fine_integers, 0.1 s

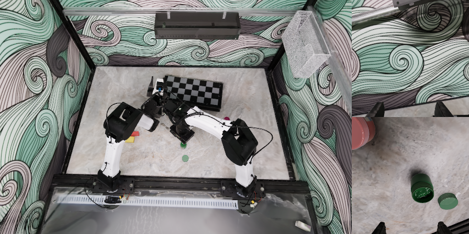R 217 -12 83, -10 8 -99, -66 -75 1, 52. L 501 111 185, 97 0 24, 6 -97 -24, 51. Camera -140 -16 995, 46 3 -89, 3 -100 -2
21718,-1176,8300,-28979,10998,1855,5190,50075,11113,18481,-18094,2353,-23130,5137

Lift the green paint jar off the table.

20726,-2339,7098,-30410,8405,105,5230,50070,11092,18503,-18071,2343,-23159,5195
